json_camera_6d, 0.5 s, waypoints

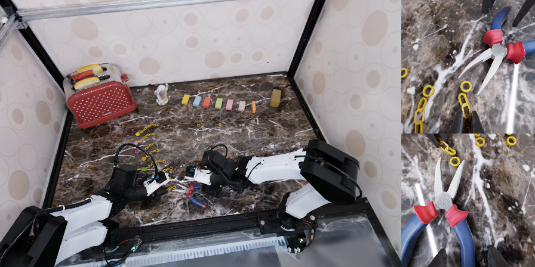R 8 199 874, -51 38 77, 19 -82 54, 42. L -139 219 881, 71 9 70, 41 75 -52, 9. Camera 859, -2 -57 -82
{"right": {"position": [0.008, 0.199, 0.874], "rotation": [-0.837, -0.421, -0.349, 0.191, -0.823, 0.535], "gripper": 0.042}, "left": {"position": [-0.139, 0.219, 0.881], "rotation": [0.572, -0.653, -0.496, 0.410, 0.752, -0.517], "gripper": 0.009}}

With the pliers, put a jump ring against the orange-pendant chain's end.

{"right": {"position": [0.010, 0.205, 0.882], "rotation": [-0.860, -0.397, -0.321, 0.170, -0.815, 0.553], "gripper": 0.042}, "left": {"position": [-0.139, 0.219, 0.881], "rotation": [0.573, -0.652, -0.496, 0.409, 0.752, -0.516], "gripper": 0.008}}
